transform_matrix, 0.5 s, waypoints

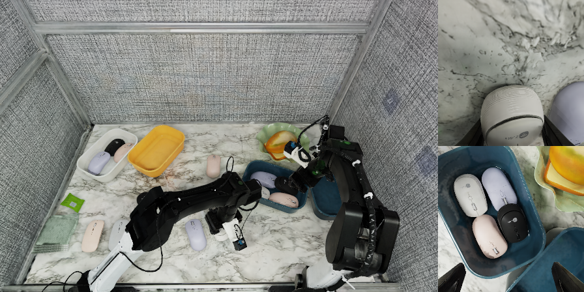R 344 -332 156, 32 22 -92, 69 -72 6, 91. L 217 -56 27, -7 18 -98, -47 86 20, 60. Camera -124 -49 880, 64 -1 -77, -1 -100 0
right matrix: 0.647 0.693 0.319 0.344 0.658 -0.718 0.225 -0.332 0.385 0.065 -0.921 0.156; gripper: 0.091
left matrix: -0.880 -0.469 -0.074 0.217 -0.474 0.861 0.184 -0.056 -0.023 0.197 -0.980 0.027; gripper: 0.060

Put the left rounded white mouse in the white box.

right matrix: 0.972 -0.017 0.235 0.286 -0.019 -1.000 0.005 -0.357 0.235 -0.009 -0.972 0.150; gripper: 0.092
left matrix: -0.690 -0.723 -0.033 0.252 -0.719 0.679 0.146 0.014 -0.083 0.125 -0.989 0.128; gripper: 0.044
